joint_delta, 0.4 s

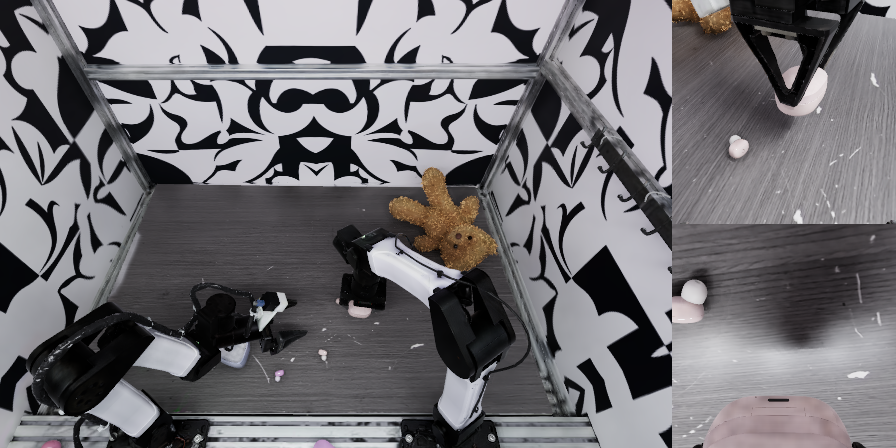R joints 33 103 75 -62 -2 39, 272 -125 75, -4 4 -100, -12 -99 -3, 59. L joints -36 92 16 59 33 9, 233 27 94, 33 -91 -27, -94 -35 2, 78. Camera -116 -61 891, 62 -1 -78, 0 -100 1

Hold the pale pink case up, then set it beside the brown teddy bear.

R528533582442444759496 L490482476556450468499
